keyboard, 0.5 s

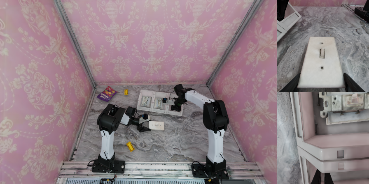R 251 846 542, -25 96 10, 25 -4 97, 5. L 60 869 416, 93 37 -9, -8 -3 -100, 70. Camera 897, -2 76 65, 100 3 0

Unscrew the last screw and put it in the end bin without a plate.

R> f12 s1 k1 l1 x5 L> r23 i3 l1 x22
